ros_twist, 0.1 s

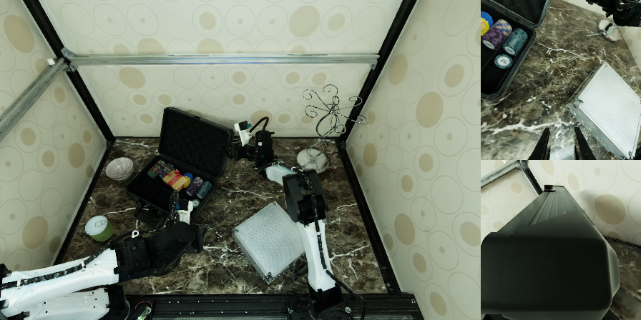R 561 -1 161, 43 89 -12, 76 -43 -49, 50. L 199 55 171, 67 -43 -61, -21 -89 40, 24. Camera -120 -54 892, 64 -1 -77, -1 -100 1

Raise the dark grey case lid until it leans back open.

right_twist: {linear: {x: 0.052, y: -0.027, z: -0.073}, angular: {x: 0.24, y: 0.55, z: -0.09}}
right_gripper: {position: 0.048}
left_twist: {linear: {x: -0.084, y: -0.143, z: -0.077}, angular: {x: -0.26, y: 0.11, z: 0.21}}
left_gripper: {position: 0.024}
